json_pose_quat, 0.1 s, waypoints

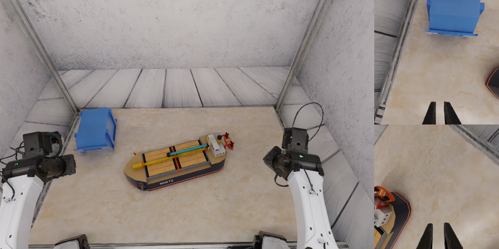R 260 -369 197, 52 -13 -85, -66 -69 -29, 17. L 261 373 202, 53 14 -84, 23 -97 -2, 9. Camera -136 -49 865, 66 -1 -75, -2 -100 -1
{"right": {"position": [0.260, -0.369, 0.197], "rotation": [0.045, -0.879, 0.388, -0.273], "gripper": 0.017}, "left": {"position": [0.261, 0.373, 0.202], "rotation": [0.040, -0.952, -0.107, -0.284], "gripper": 0.009}}

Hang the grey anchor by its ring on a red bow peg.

{"right": {"position": [0.267, -0.370, 0.202], "rotation": [0.053, -0.880, 0.379, -0.281]}, "left": {"rotation": [0.042, -0.952, -0.106, -0.283]}}
